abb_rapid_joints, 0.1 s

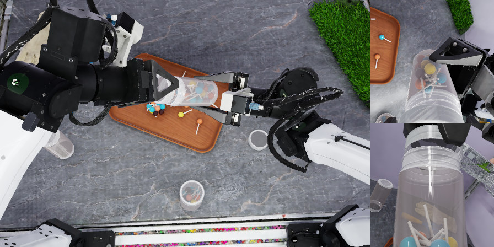R joints 31 87 39 52 -49 -28, 275 8 257, 18 98 5, 84 -18 51, 54. L joints -27 77 88 -60 31 -33, 259 75 321, 26 -72 -65, -20 -69 69, 55. Camera -17 46 864, 35 -2 -94, -4 -100 1
T_ROB_R: MoveAbsJ [31.1,86.5,38.5,51.8,-49.4,-28.0], vmax, fine, tool0;
T_ROB_R: g_MoveTo 53.8;
T_ROB_L: MoveAbsJ [-26.5,77.2,88.2,-60.0,31.3,-33.2], vmax, fine, tool0;
T_ROB_L: g_MoveTo 55.1;

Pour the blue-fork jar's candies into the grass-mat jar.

T_ROB_R: MoveAbsJ [30.9,86.5,38.8,50.6,-51.1,-27.3], vmax, fine, tool0;
T_ROB_R: g_MoveTo 12.8;
T_ROB_L: MoveAbsJ [-22.7,73.3,88.8,-69.9,33.0,-38.2], vmax, fine, tool0;
T_ROB_L: g_MoveTo 13.5;
